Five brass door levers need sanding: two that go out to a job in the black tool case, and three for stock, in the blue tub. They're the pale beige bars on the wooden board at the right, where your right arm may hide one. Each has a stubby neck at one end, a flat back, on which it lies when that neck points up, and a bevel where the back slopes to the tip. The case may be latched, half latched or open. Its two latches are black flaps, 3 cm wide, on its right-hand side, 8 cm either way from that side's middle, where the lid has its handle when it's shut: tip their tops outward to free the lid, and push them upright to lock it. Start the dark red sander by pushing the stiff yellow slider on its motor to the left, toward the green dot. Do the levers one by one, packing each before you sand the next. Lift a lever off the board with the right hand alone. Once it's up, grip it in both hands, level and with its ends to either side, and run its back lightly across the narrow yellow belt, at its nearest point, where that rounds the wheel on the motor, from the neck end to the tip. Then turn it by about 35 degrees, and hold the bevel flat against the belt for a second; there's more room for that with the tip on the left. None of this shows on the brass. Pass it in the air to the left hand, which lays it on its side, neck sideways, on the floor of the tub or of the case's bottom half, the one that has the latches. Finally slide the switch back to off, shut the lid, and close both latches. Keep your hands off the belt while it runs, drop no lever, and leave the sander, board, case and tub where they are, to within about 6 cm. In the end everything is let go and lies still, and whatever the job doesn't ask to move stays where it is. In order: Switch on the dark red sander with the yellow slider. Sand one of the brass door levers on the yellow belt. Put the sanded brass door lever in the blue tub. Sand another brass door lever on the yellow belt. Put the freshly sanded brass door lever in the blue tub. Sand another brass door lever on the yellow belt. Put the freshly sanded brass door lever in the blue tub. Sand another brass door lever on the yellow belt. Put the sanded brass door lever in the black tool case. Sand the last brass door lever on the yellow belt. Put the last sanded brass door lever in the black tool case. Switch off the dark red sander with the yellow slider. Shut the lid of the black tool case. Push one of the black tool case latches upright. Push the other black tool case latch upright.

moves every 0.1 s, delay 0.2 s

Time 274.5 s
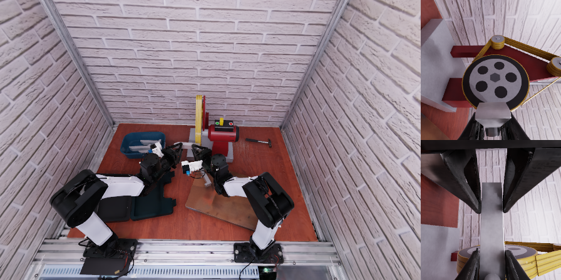C550 R489669384439506579500400508027 L476672386550505587505400503027

hold
hold
hold
hold
hold
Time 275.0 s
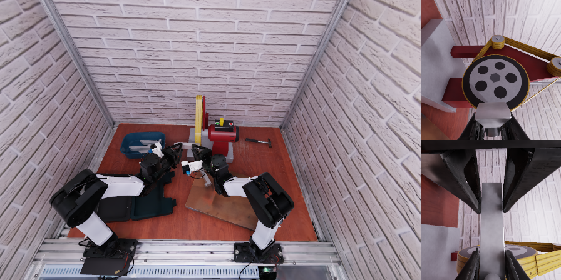C550 R489669384440506579500400508027 L476672386550505587505400503027

hold
hold
hold
hold
hold
